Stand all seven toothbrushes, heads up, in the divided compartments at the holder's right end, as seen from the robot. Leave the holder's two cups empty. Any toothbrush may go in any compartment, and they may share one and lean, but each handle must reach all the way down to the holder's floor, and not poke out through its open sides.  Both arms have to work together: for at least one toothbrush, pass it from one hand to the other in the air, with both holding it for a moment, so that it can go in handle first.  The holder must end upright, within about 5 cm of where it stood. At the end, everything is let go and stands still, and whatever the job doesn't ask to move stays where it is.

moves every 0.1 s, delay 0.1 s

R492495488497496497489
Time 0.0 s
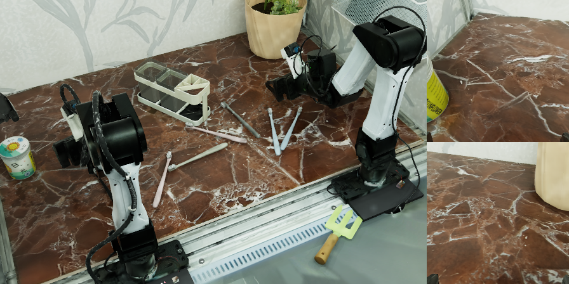C545 R548726544448537577582496557094 L404721478440544566575505566094

R483490477494492493489
R478485471493490491494
R476483469492489490489
R478489468490490487489
R483496468488491486494
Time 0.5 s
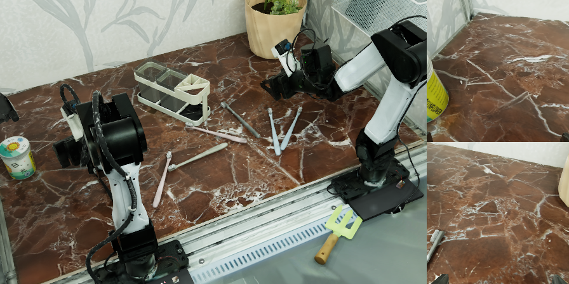C545 R540720535442544569575495566076 L404721478440544566575505566094

R483496466488490485489
R484494466488490485490
R485493468489491486495
R485490467490490486489
R485489465490490486489
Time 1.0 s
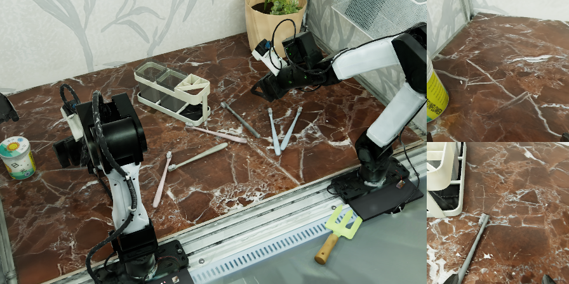C545 R530716523440561552562494578060 L404721478440544566575505566094

R486489467491491487494
R485487466490490487489
R486490467490491486489
R487492468490491486495
R494498476492495489500
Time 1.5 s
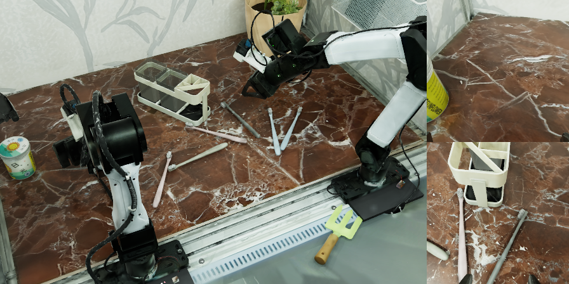C545 R521710512441572538550495587042 L404721478440544566575505566094

R498499480492497490489
R498499483493497491489
R494495484494497492494
R493493486495497494500
R495494487496498495500
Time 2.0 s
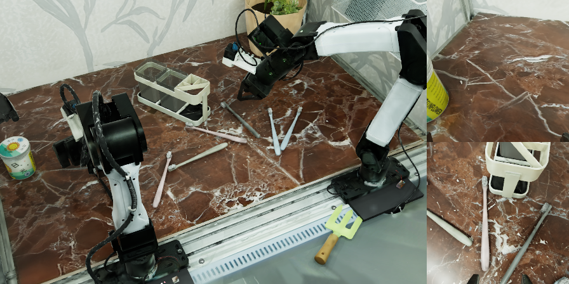C545 R517708503447581526541497591031 L404721478440544566575505566094

R497496489496498496500
R497496490496499496500
R496495491497499496500
R495494491497498497500
R496495492497499497500
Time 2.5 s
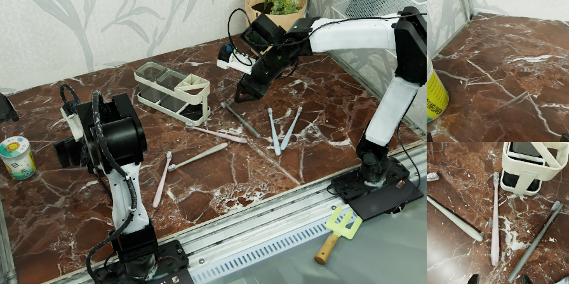C545 R515707500450584522538498593031 L404721478440544566575505566094

R498496495498500498500
R499497496
R499497497
R499496498
R499496498
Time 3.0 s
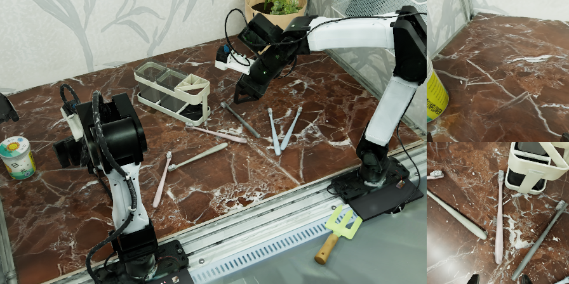C545 R514707499451585520537499593031 L404721478440544566575505566094

R499496498
R498497499
R499498499
hold
hold
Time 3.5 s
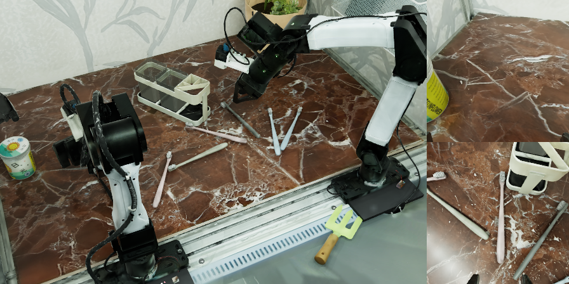C545 R514706498452585520537500593031 L404721478440544566575505566094

hold
hold
hold
R498512502501500502500
R497524504501500503500
R496536505502501504500
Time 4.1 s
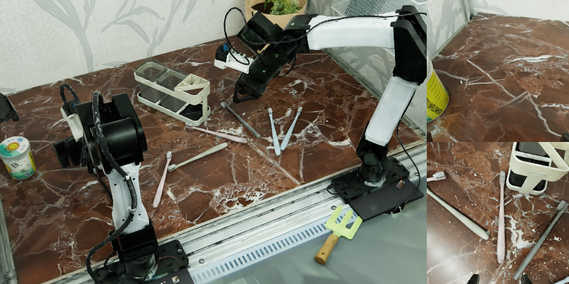C545 R514707498451585520537500593031 L404721478440544566575505566094

R496541505502501504500
R493539507503501506500
R491536509504502508500
R490534510504502509504
R490534510504502509500
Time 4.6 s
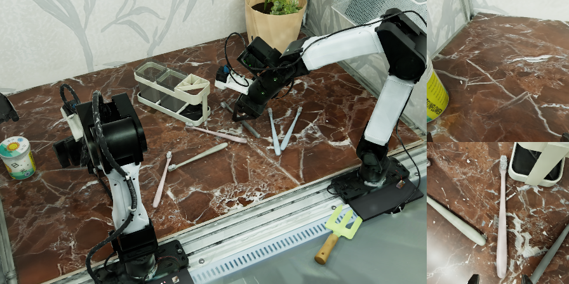C545 R514722498450584521538499593031 L404721478440544566575505566094

R493532508502502505500
R497529505500501501500
R499523504499501499500
R503522502499501497500
R506521500499501497500
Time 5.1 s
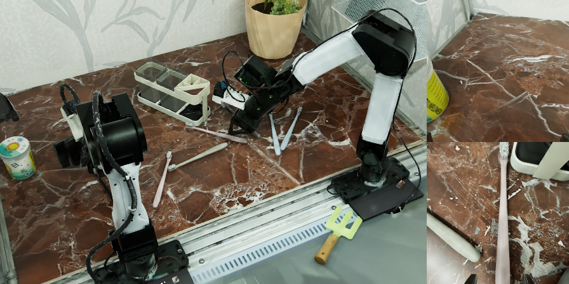C545 R512734499449583522538499592035 L404721478440544566575505566094

R507519500498501497500
R507514500
R507514499499501497500
R508514499499501497500
R508515499498501497500
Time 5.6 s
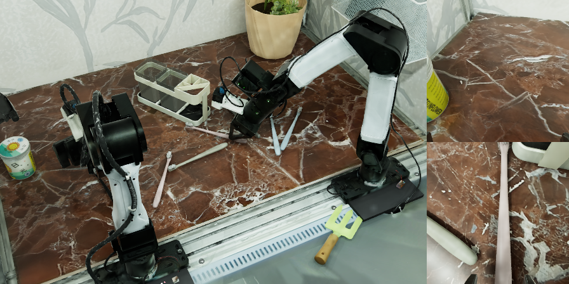C545 R512739499452585520538499592035 L404721478440544566575505566094

R509516499498501497500
R509515499498500497500
R508513499499500497500
R507510499
R507508499
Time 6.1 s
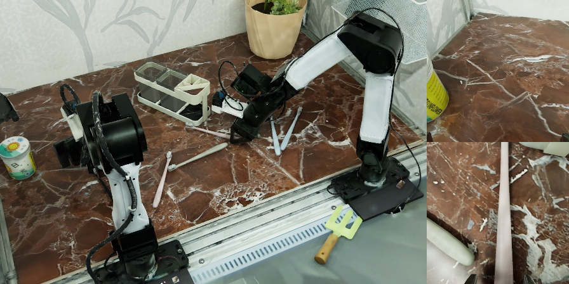C545 R513742499455587519539500592035 L404721478440544566575505566094

R507507499
R507506500
R507507500
R506506499
R505504500
R502502501
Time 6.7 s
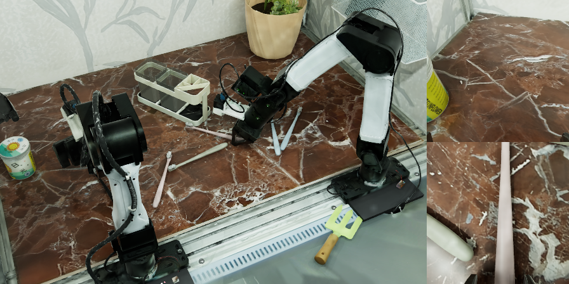C545 R514744498456588519539500592035 L404721478440544566575505566094

hold
hold
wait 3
R502503500
R502505499499500499500
R502505499
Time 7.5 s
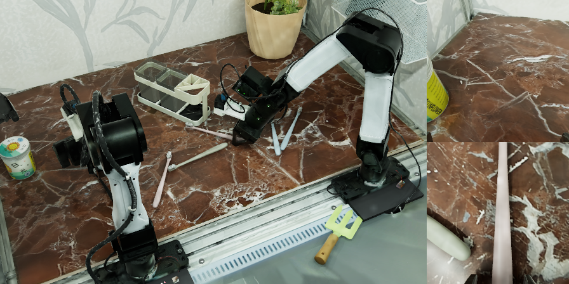C545 R515744498456588519539499592035 L404721478440544566575505566094

R501503499
R501503499
R501503498
R502503498
R502503498
R502503498
R502503498
R501503498
R502503499
R502503499
R502503499
R502503499
R502503499499500498465
R502503499499500498465
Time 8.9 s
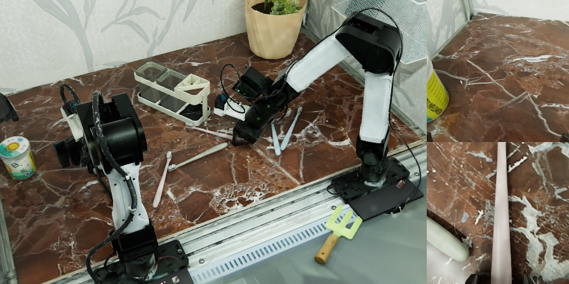C545 R515744498456588519539500592024 L404721478440544566575505566094

R503503499499500498486
R503503499499500498487
R503503499499500498487
R503498499 L513492501501506497494
R503494499 L526483502502511494494
R503493499 L527481501503512493500
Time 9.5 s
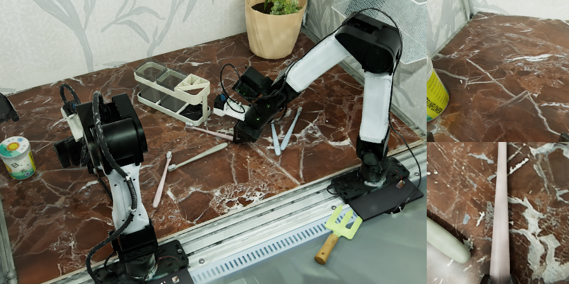C545 R514744498455588519539500592014 L405721478441545567576504565090

R500478498502500503490 L530482502503513492494
R497462498504500509490 L531492501500514490494
R495448498506500514490 L535494501499516489500
R493453500506501514490 L526496500499512491500
R484453497506501515490 L526493501500512491495
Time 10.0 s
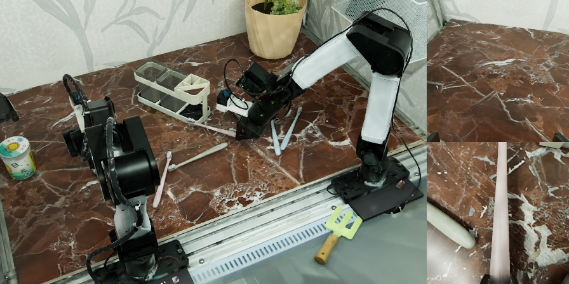C545 R516738498453586520539500592014 L415712479455544578585495552083

R478455493505501514490 L527491502500513491495
R472449489505501515490 L532484504502515491500
R475451493505501515490 L525483505503511493500
R468447494505502517490 L526481506503512492494
R464447492505503519490 L527480505503513491494
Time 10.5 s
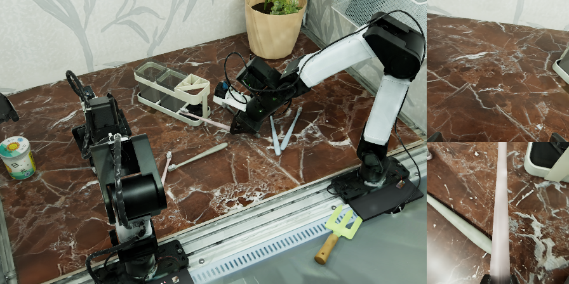C545 R511730494446581522538500593014 L424709479471547583591487540078

R458446488505502520490 L530477505503515491500
R462445490506502526490 L536471505505518490494
R468445494506503531490 L542470505505520488494
R477451499505504528490 L534476504503516490500
R484453500505503530490 L536475503503517489495
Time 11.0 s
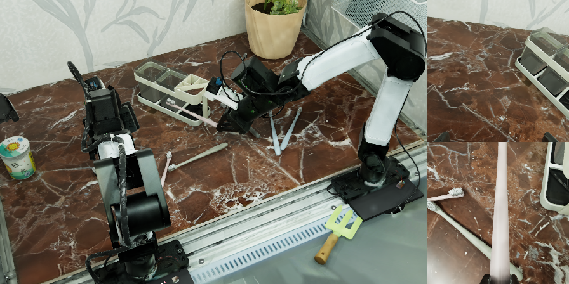C545 R502723489434571525537502593014 L435702480491546588594476522068

R486451501506502533490 L538474503503519489495
R488454501505502529490 L532477502504516491500
R488450500505501532490 L535472502505517490494
R486445501506501535490 L539470502505518489494
R489449500505501532490 L533471502505516491500
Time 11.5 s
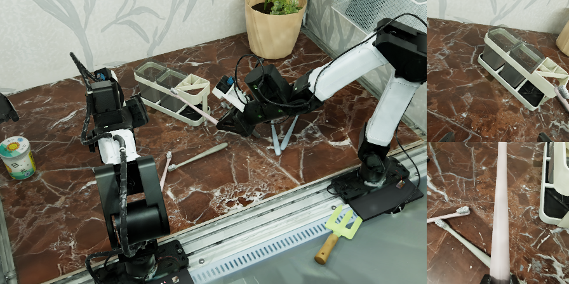C545 R501721489422556528538507592014 L446696481513544589593465504060

R489447500505500533490 L535468502506517490495
R489442500506500536490 L538468500505518489495
R491447499505500533490 L534471500505516491500
R492449498505499532490 L534469500505516491494
R492450499505499532490 L533471500504516491494
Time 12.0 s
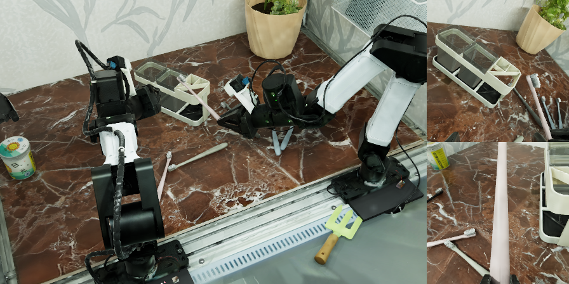C545 R501717489412535532537511592014 L459688482534537587588455485052

R494451498505499531490 L533470501504516491500
R495454497504499526490 L524477501503512493500
R495453497503499522490 L520481500503510494494
R495456498503499518490 L518481500503509494494
R496464498502499515490 L518479500504509495500
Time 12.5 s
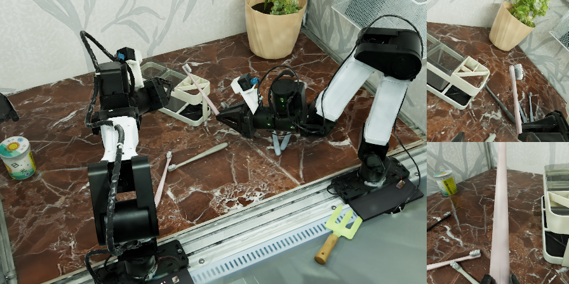C545 R500713489407518533536515592014 L468682482549532581581448472044

R497469498501499513490 L517478501505508495500
R497471498501499512490 L515478501505507496500
R498476498501499509490 L513479502505506497500
R499481498501499507490 L512479502505506497500
R499486498501499505490 L511479502505506497500
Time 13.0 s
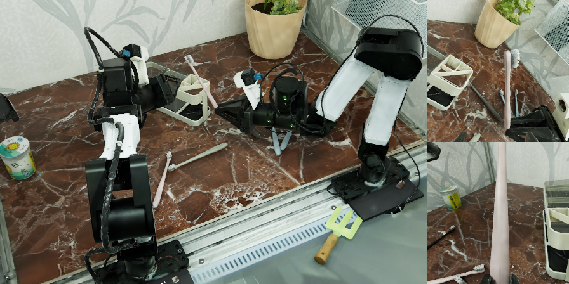C545 R499707489406510533534517592014 L473680482556529578576444467043

R499491499501499503490 L511480502505506497500
R499497499 L509482502505505498500
L507484501504504499500
L505485501504503499500
L504485501504502499500
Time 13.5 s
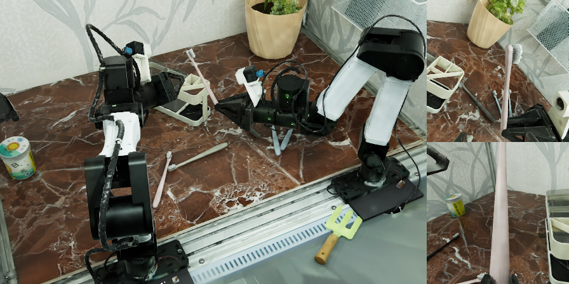C545 R498704489406506532533517593014 L475678482559527576573443464043

L504486501504502499500
L504486501504502499500
L503488501504502500500
L502491501503501500500
L501496500
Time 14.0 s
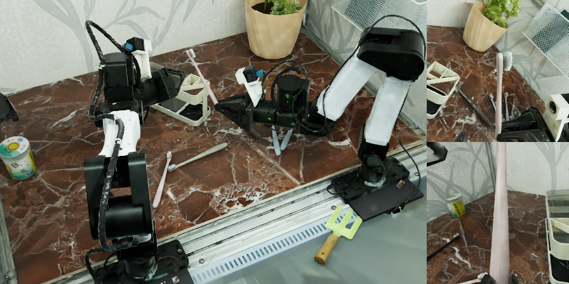C545 R498704489406506532533517593014 L476675483560524576573443461043

hold
hold
hold
hold
hold
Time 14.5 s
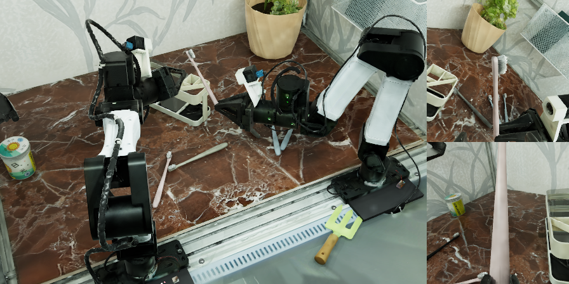C545 R498705489406506532533517593014 L476675483560524576572444460043

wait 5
L508506511499501500495
L515510520498501500495
L518513526
L510510523
L505503520501496500500
